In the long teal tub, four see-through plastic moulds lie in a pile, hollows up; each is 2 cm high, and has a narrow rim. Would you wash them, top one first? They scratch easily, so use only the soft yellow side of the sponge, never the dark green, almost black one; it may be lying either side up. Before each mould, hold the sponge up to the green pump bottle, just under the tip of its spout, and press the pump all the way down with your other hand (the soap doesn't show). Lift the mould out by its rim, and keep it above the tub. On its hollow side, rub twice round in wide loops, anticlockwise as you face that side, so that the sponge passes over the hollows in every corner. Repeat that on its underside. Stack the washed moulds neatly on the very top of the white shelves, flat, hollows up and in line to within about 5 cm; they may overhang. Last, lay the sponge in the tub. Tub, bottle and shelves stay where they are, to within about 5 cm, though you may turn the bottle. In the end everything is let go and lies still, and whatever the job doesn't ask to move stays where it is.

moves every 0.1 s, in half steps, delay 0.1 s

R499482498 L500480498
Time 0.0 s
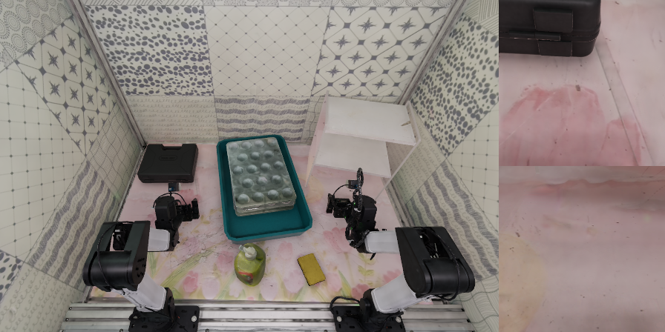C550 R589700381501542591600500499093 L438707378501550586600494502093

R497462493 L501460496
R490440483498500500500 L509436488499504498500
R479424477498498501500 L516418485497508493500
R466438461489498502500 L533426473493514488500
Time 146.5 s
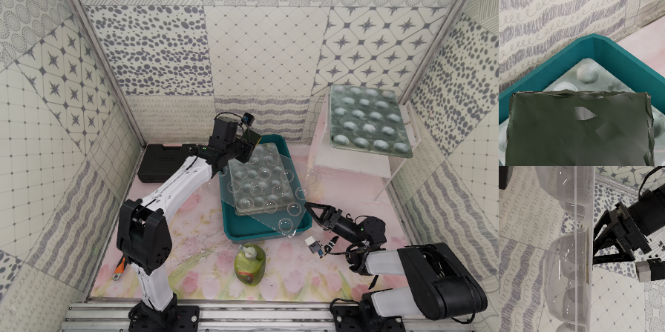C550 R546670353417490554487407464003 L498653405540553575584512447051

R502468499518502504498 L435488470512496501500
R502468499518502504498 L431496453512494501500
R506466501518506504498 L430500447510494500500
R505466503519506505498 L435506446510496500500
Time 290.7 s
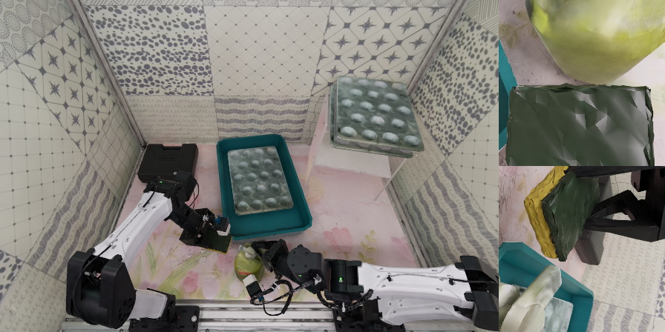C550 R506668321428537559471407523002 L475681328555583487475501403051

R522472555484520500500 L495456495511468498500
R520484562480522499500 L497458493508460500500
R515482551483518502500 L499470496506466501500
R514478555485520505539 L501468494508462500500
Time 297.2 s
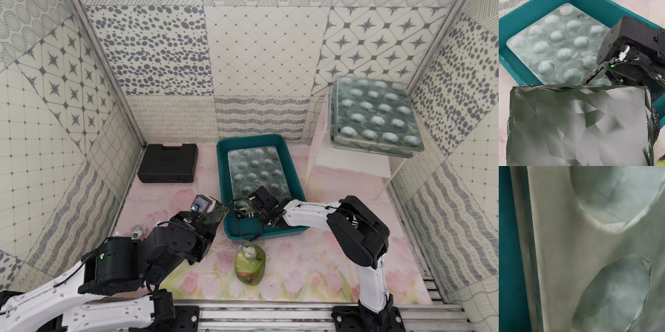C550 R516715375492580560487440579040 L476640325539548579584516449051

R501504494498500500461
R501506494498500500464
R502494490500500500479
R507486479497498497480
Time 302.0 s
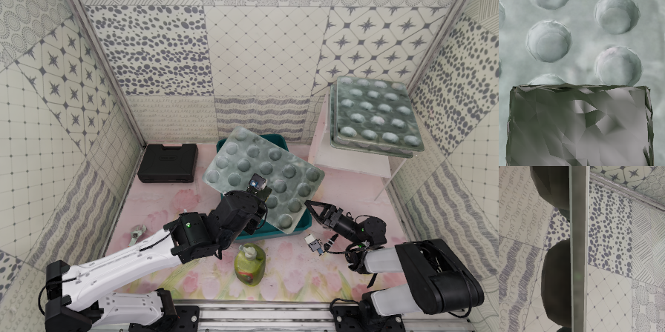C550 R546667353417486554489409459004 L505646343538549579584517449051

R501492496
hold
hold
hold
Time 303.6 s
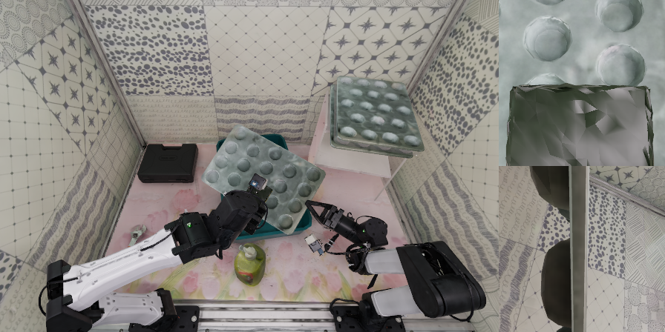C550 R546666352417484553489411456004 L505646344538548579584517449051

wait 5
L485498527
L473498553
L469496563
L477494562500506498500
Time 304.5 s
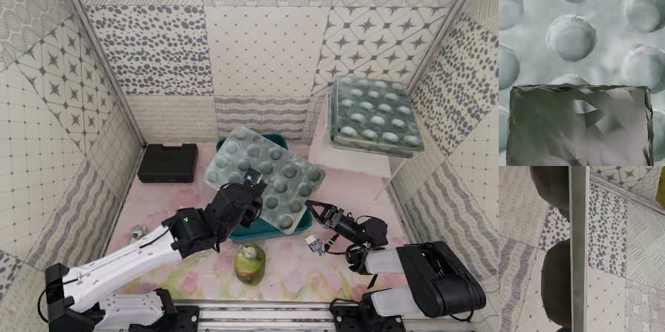C550 R546666353417484554489411457004 L501646349535549580586517452051

L485490562501510496500
L484488568501510494500
L483482572503510495500
L485472572506510493500
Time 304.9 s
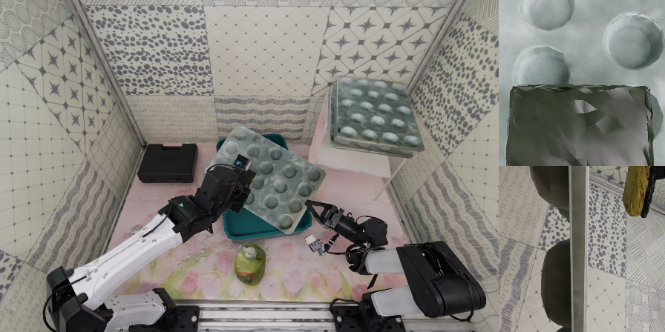C550 R546666353417484554489411457004 L493650361532553579587516454051

L486464575510510492500
L484468574511510490500
L483476574511510490500
L483480570510510492500
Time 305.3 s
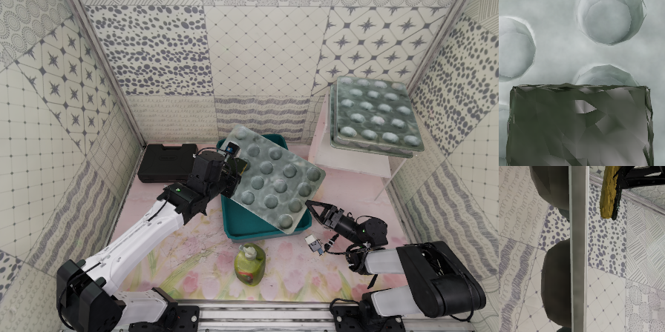C550 R546666353417484554489411457004 L487652373531554578588515455051

L485490564512512493500
L486500560514512493500
L494494544514512493500
L493512537510510494500
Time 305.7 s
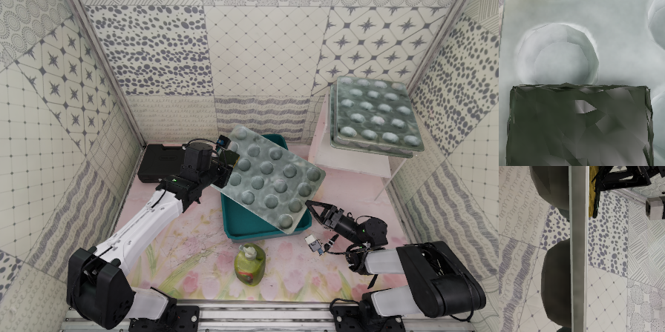C550 R546666353417485554489410458004 L481655383533552579588514454051

R499496498 L492526535507508497500
R499496498 L478534505505506497500
R499492496 L466538471
R497486495508496502498 L458536445
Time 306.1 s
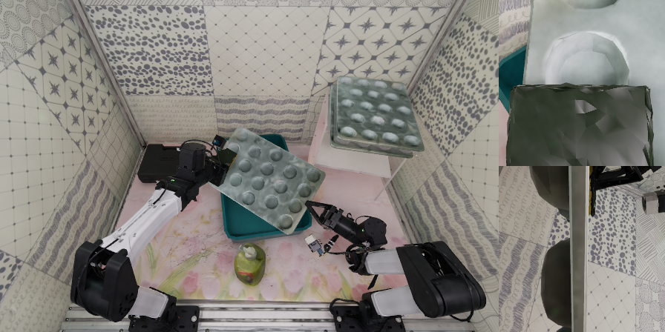C550 R546668353418487555488409461003 L478659387536549579587513452051

R499478498512498503498 L476528427
R500476500512500503498 L500528420
R500476500512500503498 L513522444
R502476500512500503498 L542514454
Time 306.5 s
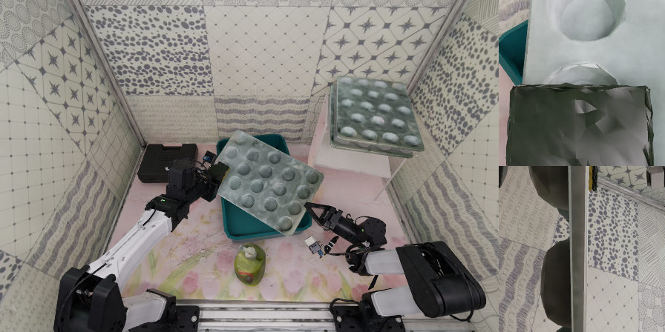C550 R546669352417488554488409461003 L473664376536548580587513452051

R501478502512500503498 L561510461
R500480500510500502498 L579512453
R499480498510500502498 L554510463
R501478496510500502498 L549508466500494500500
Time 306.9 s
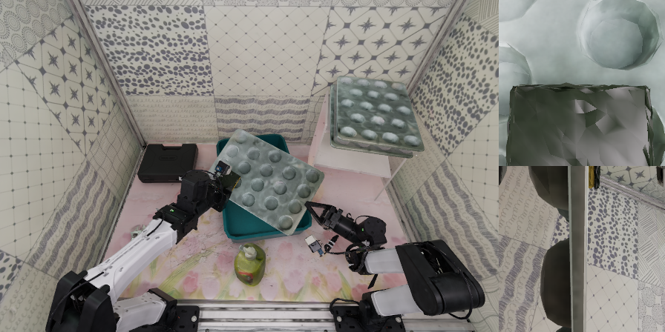C550 R546669353417488555488409461003 L483666369539549578585515449051

R501480496510500502498 L551508465500492500500
R501482496510500502498 L570510455
R499482496510500502498 L549512464
R499484496508500502498 L544516469498492500500
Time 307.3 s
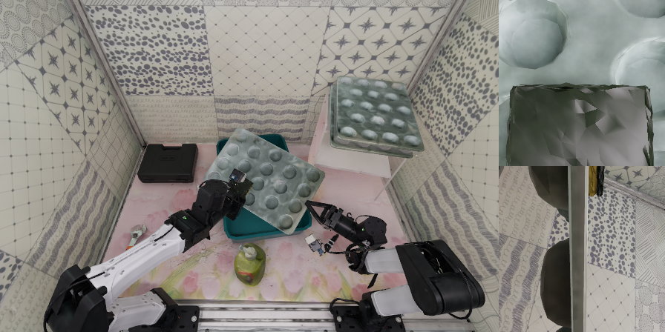C550 R546668353417487555488409460003 L494666362539548579584516448051

R499488496506500501498 L551518467498492500500
R499488496506500501498 L565520458498494500500
R499490494506500501498 L553520465496496499500
R499490494506498501498 L551520465496494501500
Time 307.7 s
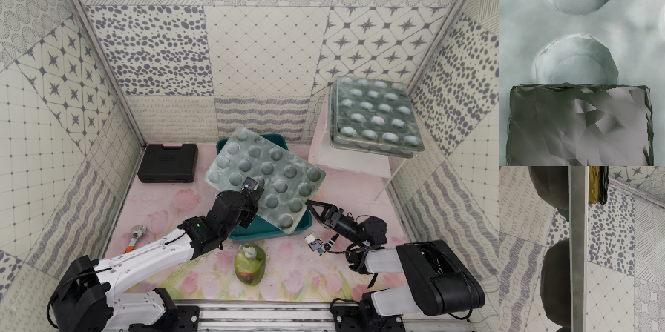C550 R547667354418486555488409460003 L503668357539547580585516450051

R497490493506498501498 L557518460496494501500
R497490493506498501498 L574518450
R497488493506498501498 L554516461
R497488493506498501498 L550518462496496501500
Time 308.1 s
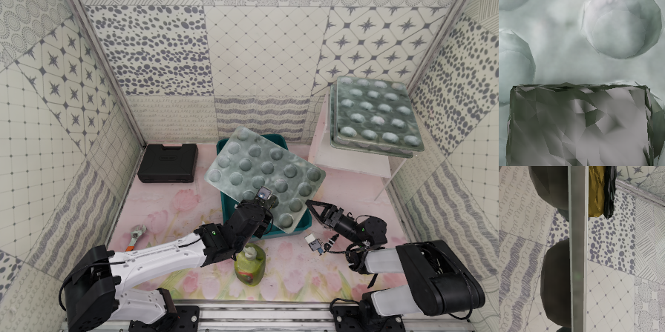C550 R547667354418486556488409460003 L512669351538546580585516450051

R497490493506498501498 L555520459496496501500
R499492494 L572522447
R499492496 L555522458495500503500
R499492496 L552516479493498504500
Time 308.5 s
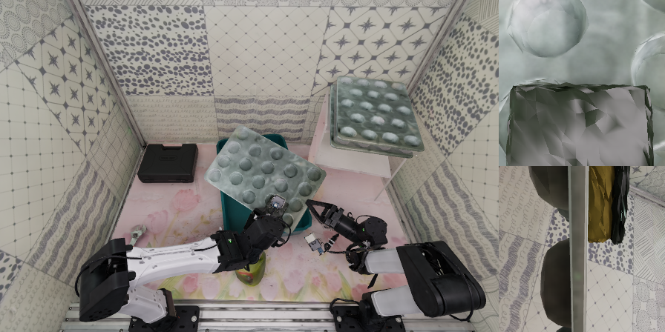C550 R547667354418486556488409459003 L522670345538545581586515451051

R499492496 L554508498495498505500
R499492496 L545492529495500505500
R496494491506496499498 L529484550494502501500
R495494488506494499498 L510482560493504503500
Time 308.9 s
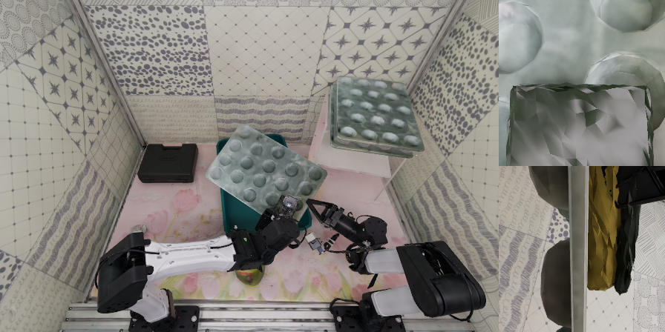C550 R547667354419486557487409460003 L529669346536546581587515453051

R496494491506494499498 L512478571495504505500
R496494491506496499498 L526480572496504509500
R497492493506496499498 L532488557497504512500
R499492494506498499498 L539490552497504512500
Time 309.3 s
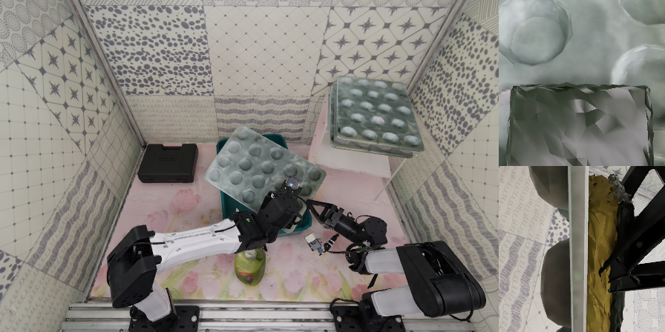C550 R547667354418486556488409460003 L532663357538545581587512453051

R499492494506498499498 L543490553495504511500
R501492496508500500498 L541490551496504509500
R501492496508500500498 L552496541496504509500
R502492499508502500498 L563502531496502509500
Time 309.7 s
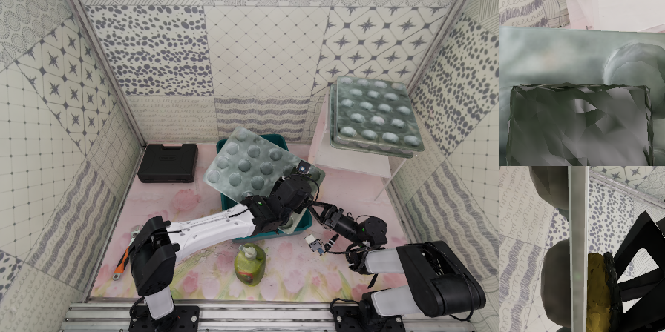C550 R546667353417486554489409460003 L539658366538545581587513452051

R502490500508502500498 L572500525496502509500
R504488501510504500498 L546500533496502509500
R504488501510504500498 L515502541494502509500
R502486500510502500498 L474506541494502509500
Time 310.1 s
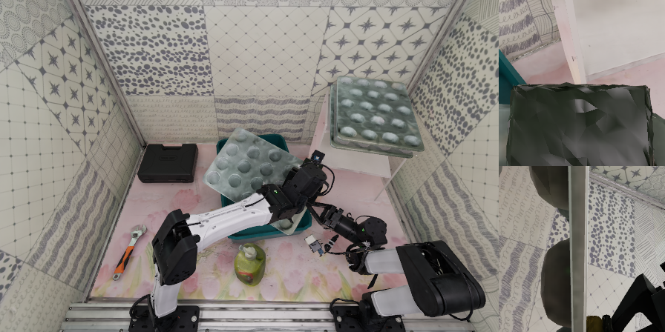C550 R546667353417487554489409461003 L548654372538545581587513452051

R504486501510502500498 L443502548496502507500
R504484501510504500498 L423502550496500507500
R504480499512504501497 L434500536498500508500
R504476499514504501497 L430496535498500508500
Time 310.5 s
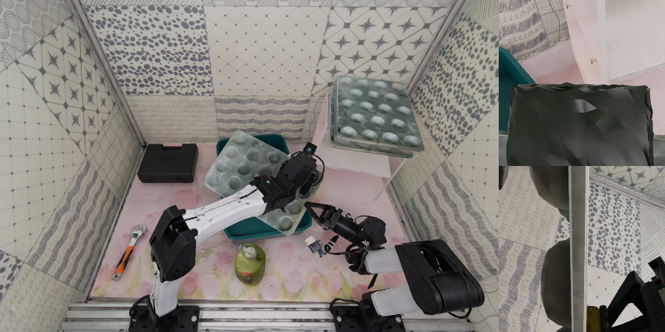C550 R546669353417488554489408463004 L542654379538547580587512451051

R504476499514504501498 L431498533500502508500
R504476499514504501497 L419494536499504506500
R504474499514502501498 L433494530
R504476499514502503498 L433494533
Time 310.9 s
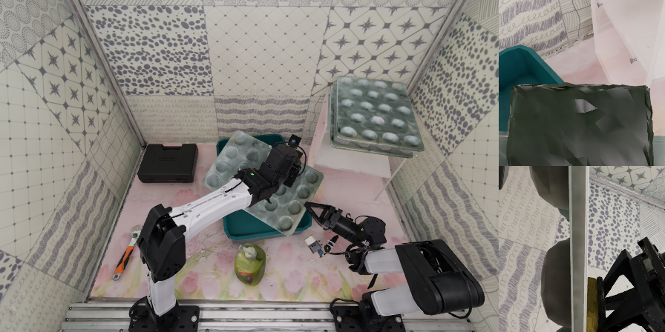C550 R546669353417488554488408462003 L532653385538548579587512452051

R504478499512502503498 L435498532501502506500
R502480499512502503498 L425498538499502506500
R502478499512502503498 L435498532499500506500
R502478499512502503498 L434496534499502506500
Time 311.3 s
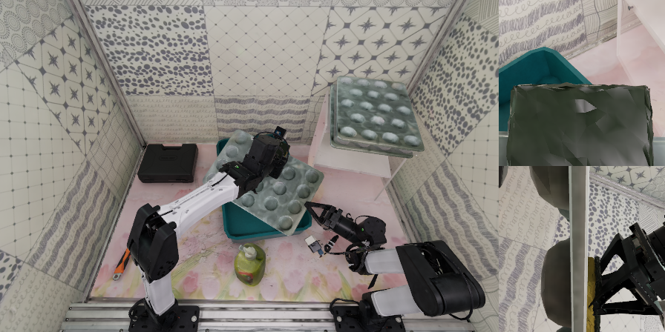C550 R546669353417488554488408462003 L522651392538547580587512452051

R503478497512500503498 L435496532498504508500
R501478496512500503498 L425492538499504506500
R501478496512500503498 L438492528499502506500
R499476496514500501498 L438490528499502506500
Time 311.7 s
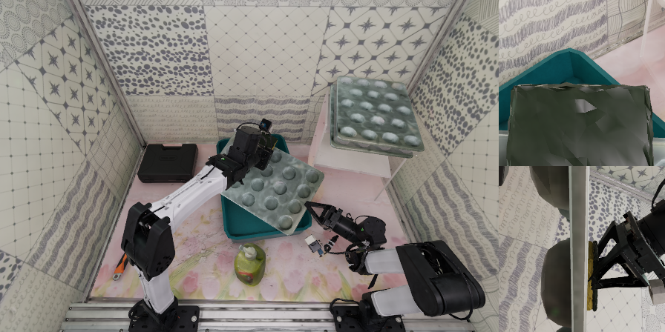C550 R546669353417488555488408463003 L511651399537547580587512452051

R501476494514500501498 L439488531499504506500
R501476496514500501498 L429482539499504506500
R501476494514500503498 L441482533
R501478496514500503498 L441498513499504504500
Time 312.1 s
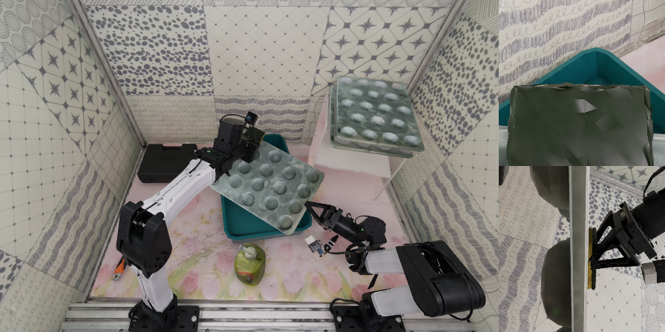C550 R546669353417488555488408462003 L500649405536548580587513453051

R501480496512500503498 L444514493497506503500
R501482496510500502498 L456516486497506503500
R501480496512500503498 L453518464
R503476497514500503498 L458522445
